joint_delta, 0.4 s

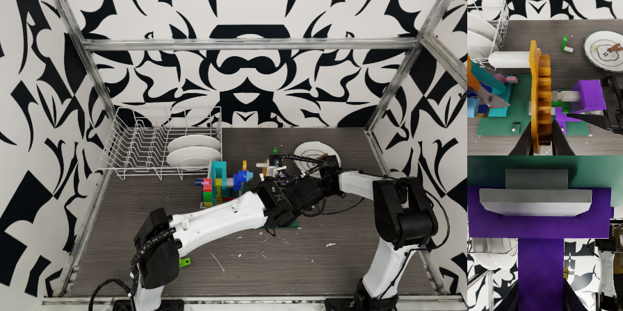R joints 8 109 62 -27 -67 107, 332 -105 96, -2 93 -38, -100 -2 0, 36. L joints -64 108 100 -54 -44 -55, 288 -45 219, 76 1 -65, 1 -100 0, 15. Camera -125 73 887, 63 -2 -78, -1 -100 1

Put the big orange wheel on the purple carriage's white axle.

R500500500500500500486 L494523532488506487485
